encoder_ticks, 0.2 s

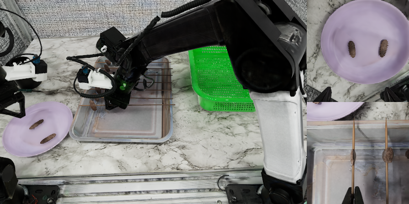R joints 51 118 86 -33 -22 -31, 254 107 58, -4 52 -85, 100 -4 -7, 2. L joints 6 72 58 -74 -3 52, 200 334 128, 4 4 -100, -72 -69 -6, 67. Camera -124 -39 500, 66 2 -75, 0 -100 -2
2629,3394,3023,1675,1801,1693,2,2119,2871,2713,1210,2017,2645,67

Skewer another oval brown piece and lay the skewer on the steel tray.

2634,3382,3005,1716,1822,1691,0,2130,2878,2720,1167,2035,2649,68
